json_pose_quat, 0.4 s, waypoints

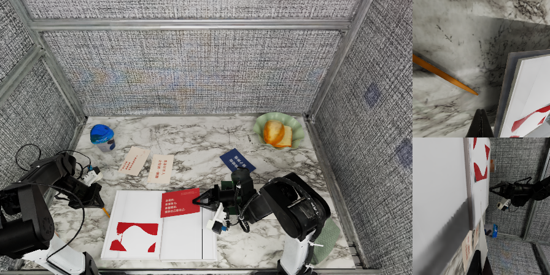R 244 -16 89, 0 98 -22, 1 22 98, 1. L 243 331 65, -3 -38 -92, 6 -92 38, 0. Camera -124 -53 888, 64 0 -77, 0 -100 0
{"right": {"position": [0.244, -0.016, 0.089], "rotation": [0.003, -0.003, -0.781, -0.625], "gripper": 0.001}, "left": {"position": [0.243, 0.331, 0.065], "rotation": [0.195, 0.980, 0.024, -0.021], "gripper": 0.000}}

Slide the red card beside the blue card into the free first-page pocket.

{"right": {"position": [0.244, -0.010, 0.081], "rotation": [-0.013, -0.022, -0.779, -0.626], "gripper": 0.000}, "left": {"position": [0.246, 0.316, 0.033], "rotation": [0.342, 0.940, 0.004, -0.003]}}
